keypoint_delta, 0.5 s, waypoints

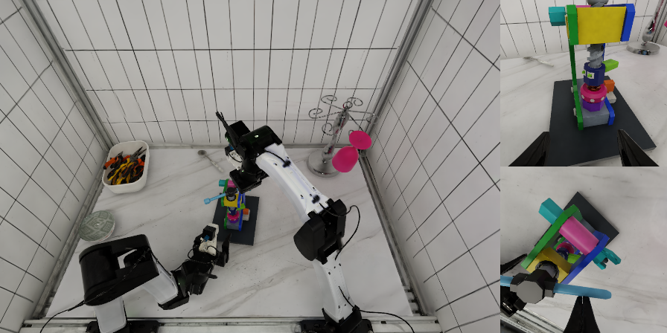R -17 674 490, -14 98 17, 83 2 56, 0. L -107 808 397, 29 21 93, 96 0 -30, 63. Camera 893, -1 76 65, 100 1 0

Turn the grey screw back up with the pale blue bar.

R500507503505502494512501500 L499499500506503498498502502
